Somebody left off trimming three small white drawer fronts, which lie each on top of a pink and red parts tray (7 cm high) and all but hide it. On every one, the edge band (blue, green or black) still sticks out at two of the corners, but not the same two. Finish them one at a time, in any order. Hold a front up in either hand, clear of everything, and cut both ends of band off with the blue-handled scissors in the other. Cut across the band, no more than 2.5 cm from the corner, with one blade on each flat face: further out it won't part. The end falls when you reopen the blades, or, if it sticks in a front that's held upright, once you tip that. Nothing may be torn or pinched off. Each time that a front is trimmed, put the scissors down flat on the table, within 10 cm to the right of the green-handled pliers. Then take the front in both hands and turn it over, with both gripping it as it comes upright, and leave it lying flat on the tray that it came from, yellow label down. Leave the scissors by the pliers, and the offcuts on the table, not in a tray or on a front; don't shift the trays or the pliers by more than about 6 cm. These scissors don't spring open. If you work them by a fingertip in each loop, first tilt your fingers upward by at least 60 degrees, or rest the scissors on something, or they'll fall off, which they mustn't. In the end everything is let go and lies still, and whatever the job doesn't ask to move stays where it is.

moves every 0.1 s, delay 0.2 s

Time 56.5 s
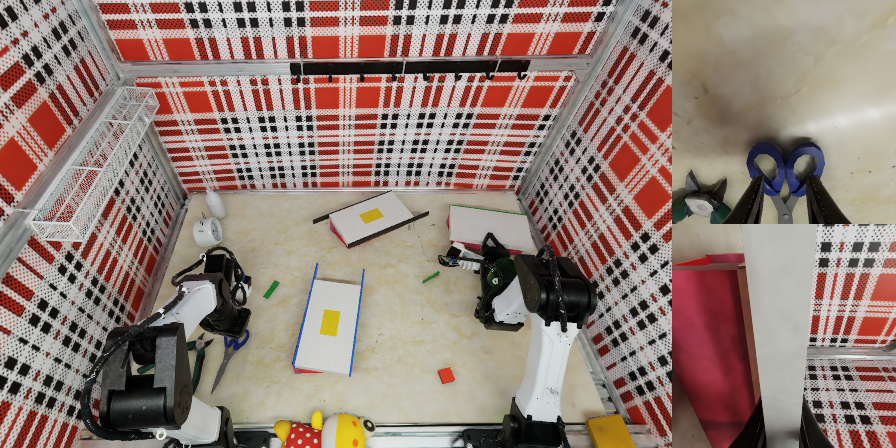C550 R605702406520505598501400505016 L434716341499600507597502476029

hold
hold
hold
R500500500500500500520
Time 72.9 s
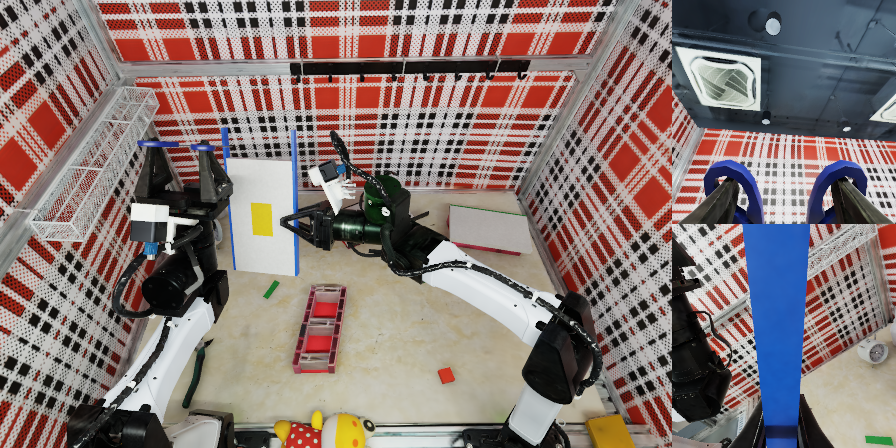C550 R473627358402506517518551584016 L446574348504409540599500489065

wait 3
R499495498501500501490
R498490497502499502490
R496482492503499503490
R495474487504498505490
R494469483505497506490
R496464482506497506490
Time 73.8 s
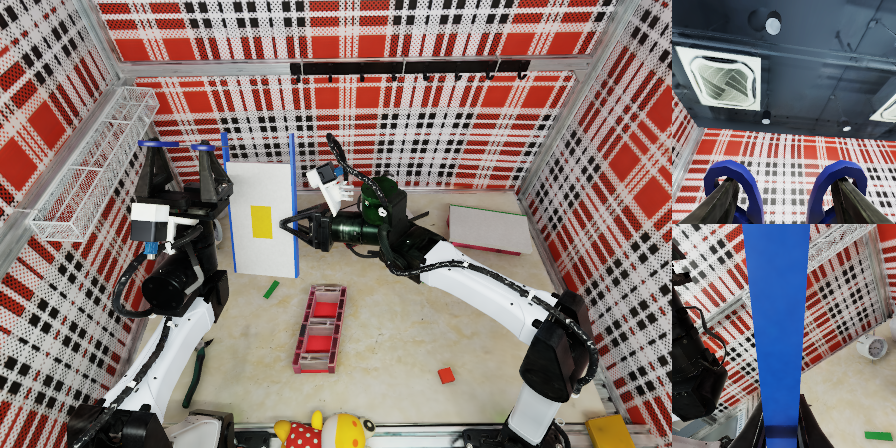C550 R473629358402508516518552584016 L446574348504409540599500489065

R499462485506498507490 L500500500500500500492
R501462487506498507490 L500500500500500500492
R503467490505499506490 L500500500500500500488
R503468491505499506490 L500500500500500500493
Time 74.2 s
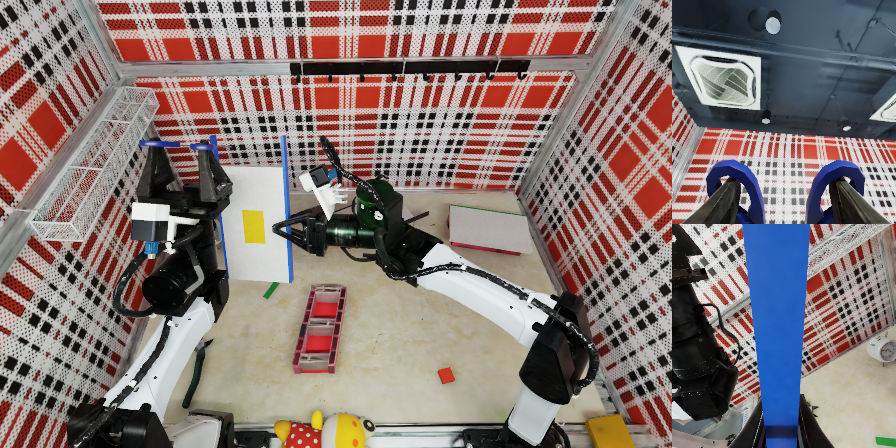C550 R470627354401506513515551585016 L446574348504409541599500489060

R503468491505499506490 L500500500500500500488
R503468491505499506490 L500500500500500500491
R503468491505499506490 L500500500500500500486
R503468491505499506490 L500500500500500500491
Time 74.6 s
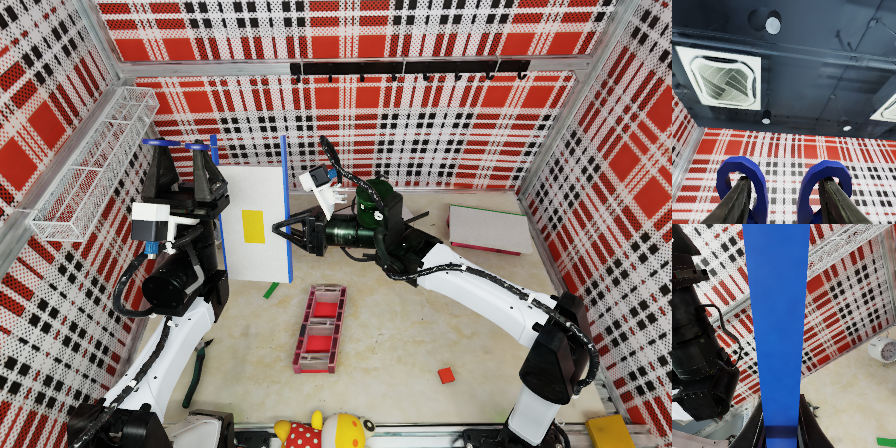C550 R470626354401506513515551585016 L446574348504409541599500489045

R503470491506499505490 L500500500500500500462
R503477491505499504490 L500501500500501500467
R503484490504498503490 L505502502499503501476
R503485491504498503490 L505504504498503501476
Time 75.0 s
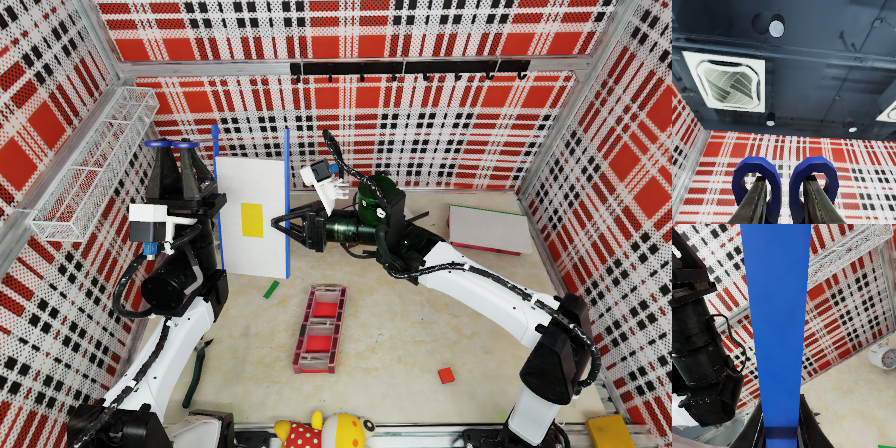C550 R470622354401504514514550585016 L444573347502408539600498492025

R503486492503498503490 L505504504498503501476
R502487492503498503490 L504504504498502501490
R501488493503498503490 L504504505498502501490
R500489494503498503490 L504505506497502502490
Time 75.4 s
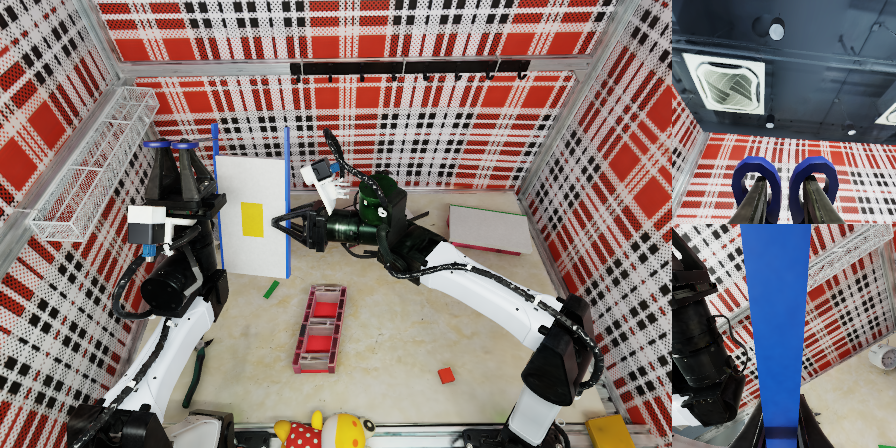C550 R471622354401504515514550585016 L444573346502407538600498491024

R500490495503498503490 L503505507497501502490
R500491495503498503490 L503505507497501502490
R500491496503498502490 L503505508497501501490
R500492496503498502490 L503506508497501501514
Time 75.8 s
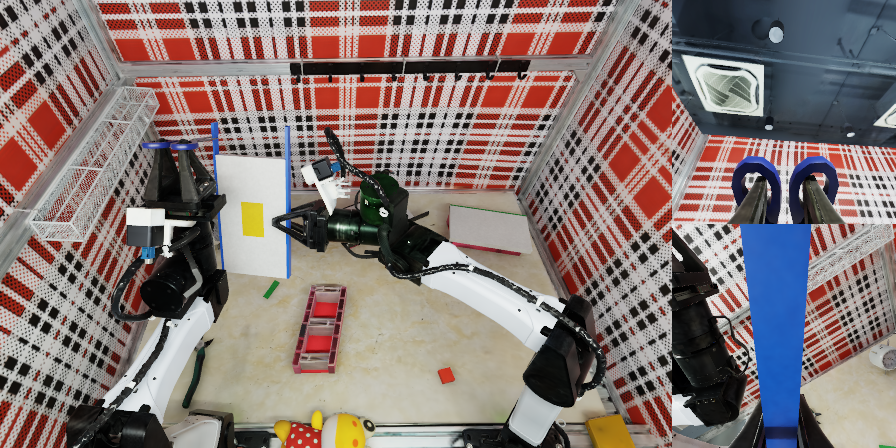C550 R471621353401503514514550585016 L445573346502407537600498491024

R500492496503499502490 L503506508497501501514
R500492496503499502490 L503505508497501501515
R501502506 L495499498501497499500
R500517517496505497490 L491492487505496497505
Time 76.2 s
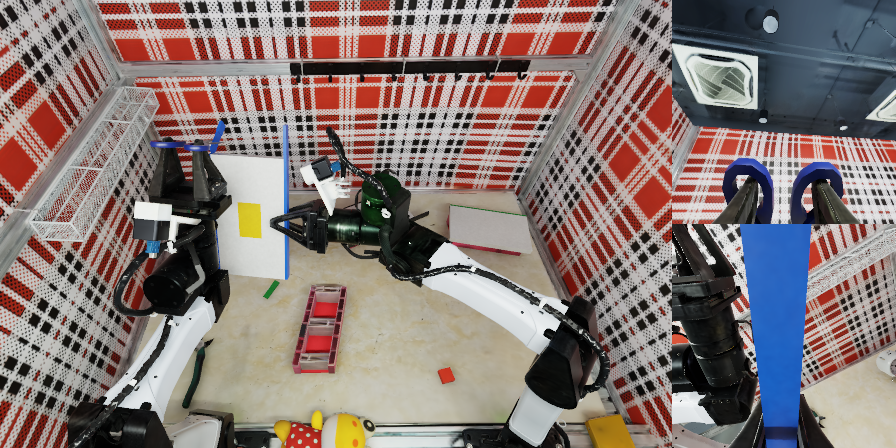C550 R471616349400499510508547588016 L447575350507410542599501486037

R497529522493506494490 L489489484506495496500
R496530520493505494490 L489490484506495496508
R496530519493505494490 L491490484506496497506
R496529518493504494490 L492491485506496497512
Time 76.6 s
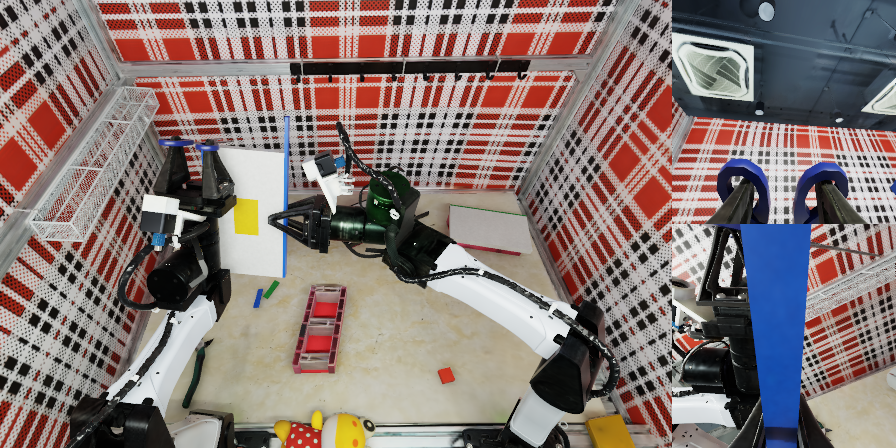C550 R471611346400494507504543590016 L448577352508411545599502485044

R495528515493504494490 L495493490505497498509
R496525511494503494490 L497497495502498499513
R498520506495502495490 L499499500501499500508
R501519508495502496490
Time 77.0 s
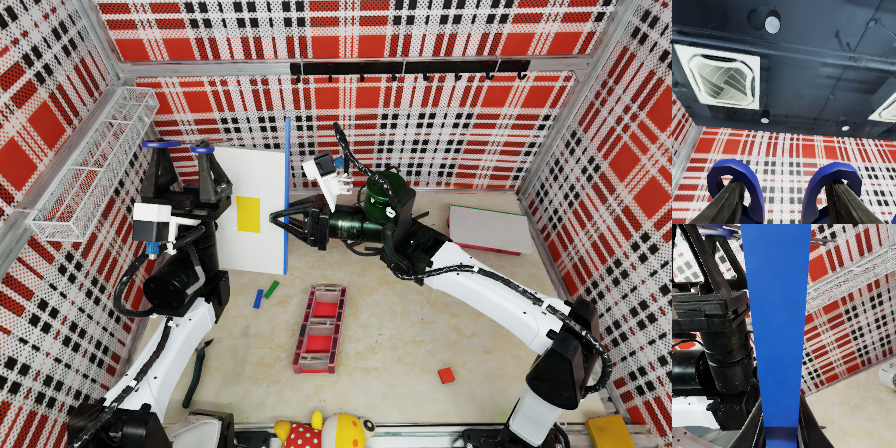C550 R471615351401497511508545589016 L446574348504409540599499488058

R502519513496502496490 L501500502
R499527522495503495490 L501500502
R495533529494504494490 L501500503
R473531528495503495490 L501500503
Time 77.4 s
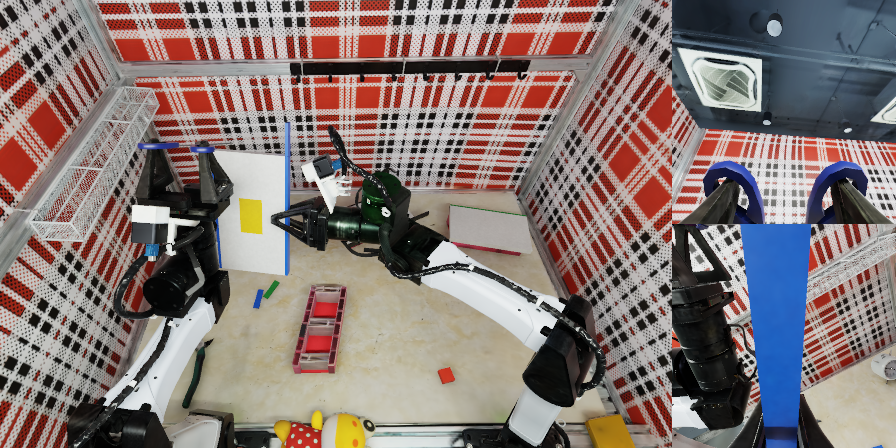C550 R471619354401500514512547587016 L446574347503408540599499489064

R454520524497502497490 L501500503
R435504519 L501500502
R425494511502500502490 L501500502
R438485498502498503490
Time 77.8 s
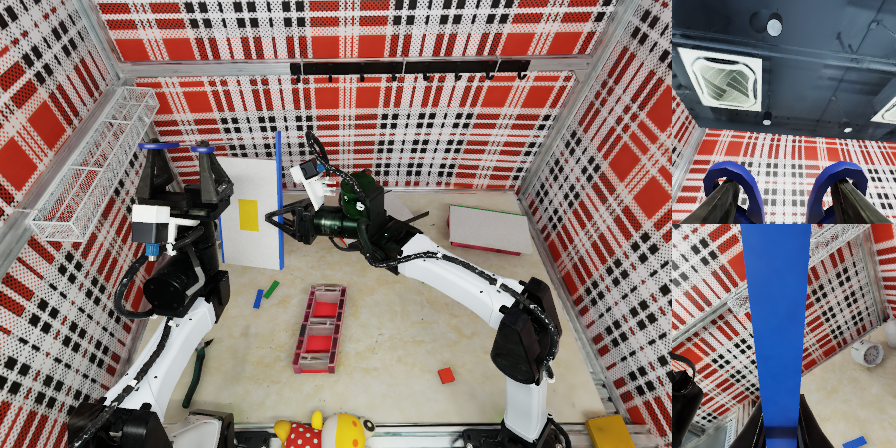C550 R462633367402509520521551583016 L446574348503408540599499489064

R456483490502498502490
R481483486
R494479485500498502490
R502481489
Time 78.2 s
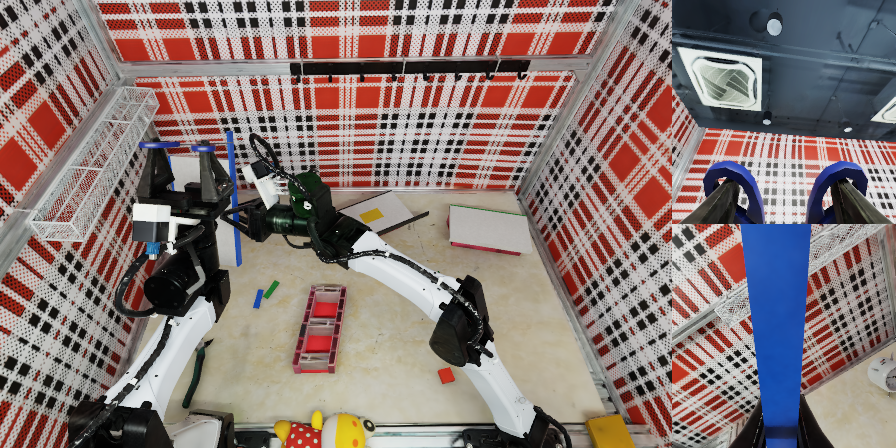C550 R441634368402507518519550585016 L446574348503408540599499489064

R503482491
R503481491
R503481491
R502481491
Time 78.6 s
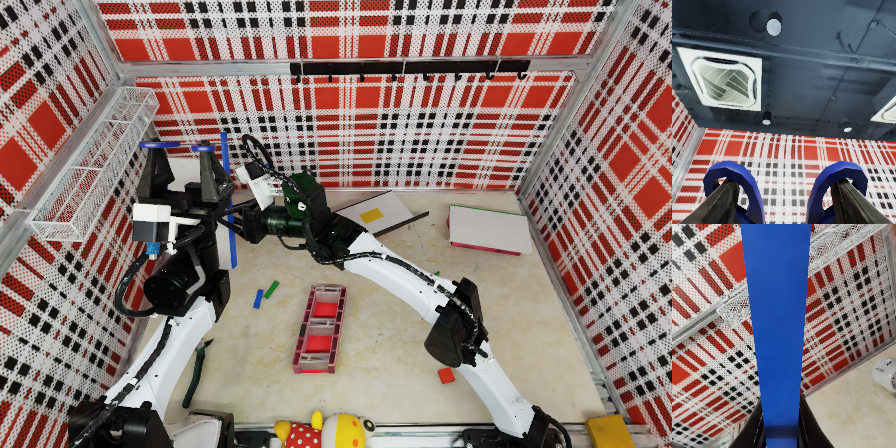C550 R440633367402507518519550584016 L446574348504408540599499489064

R503481491502499502490
R503480491502499502490
R504480494502499503490
R504480494502499503490
R504481495502499503490
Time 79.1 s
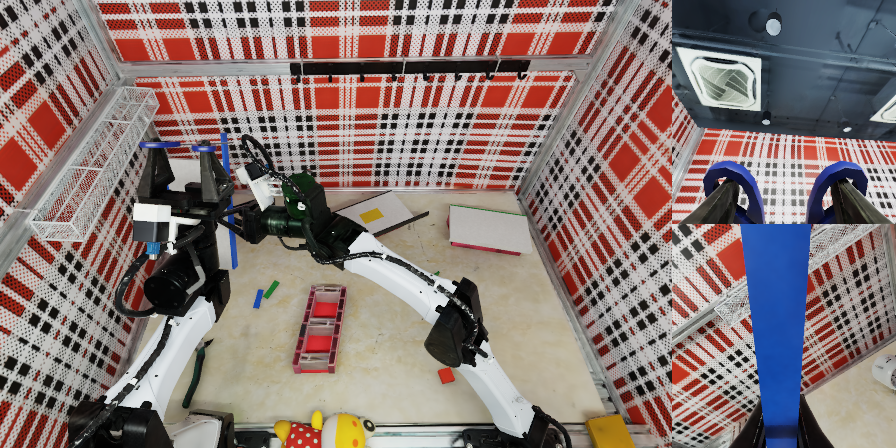C550 R440634367402508518520551584016 L446574348504408540599499489064

R503484496502500503490
R503487496
R503489496
R502492497
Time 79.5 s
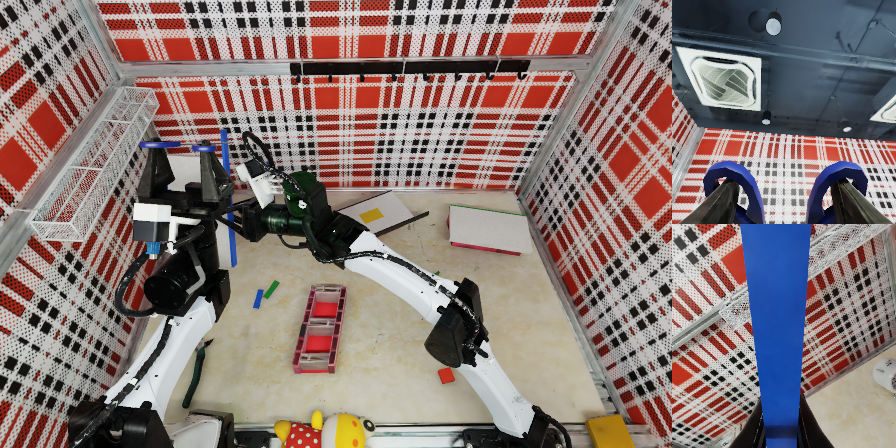C550 R440632366402507518519550584016 L446574348504408540599499489064

R500497498
R498504500
R496509501
R496510501
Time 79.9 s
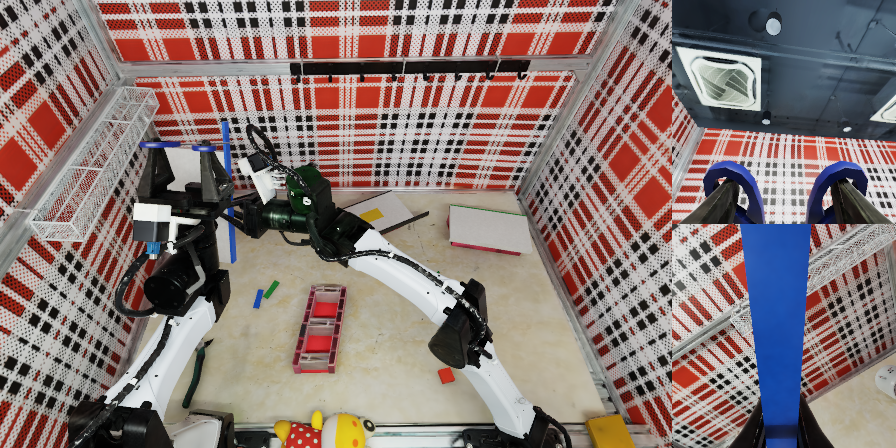C550 R442627365402504518518549585016 L446574348504408540599499489064

R497509502
R497510502
R498509503
R498509503
